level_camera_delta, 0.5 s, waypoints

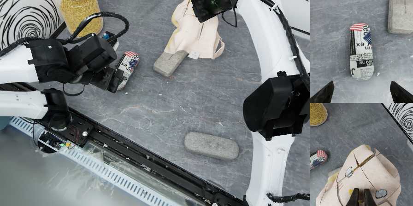R 126 497 529, -31 80 52, 85 -2 53, 9. L -139 612 386, 25 83 50, 88 1 -47, 87. Camera 713, 1 91 42, 100 -1 0

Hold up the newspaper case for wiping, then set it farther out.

R499502499499499500491 L500496504503497497501
